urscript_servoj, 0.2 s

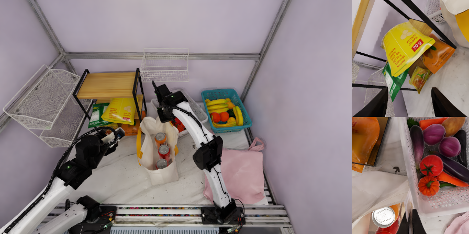R joints 33 129 141 -80 6 10, 427 -34 208, 37 12 -92, 38 -93 3, 3. L joints -26 46 42 -18 -22 47, 296 229 254, 93 -4 -37, -33 -55 -77, 56. Camera -108 -78 883, 63 0 -78, 0 -100 1
servoj([0.5785, 2.2465, 2.4658, -1.3876, 0.1000, 0.1713]) # right
rq_move(246) # right
servoj([-0.4459, 0.8075, 0.7246, -0.3142, -0.3854, 0.8168]) # left
rq_move(102) # left

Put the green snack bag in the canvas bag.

servoj([0.5785, 2.2419, 2.4653, -1.3876, 0.0947, 0.1702]) # right
rq_move(255) # right
servoj([-0.1815, 0.7759, 0.4551, 0.1900, -0.2429, 1.2728]) # left
rq_move(107) # left
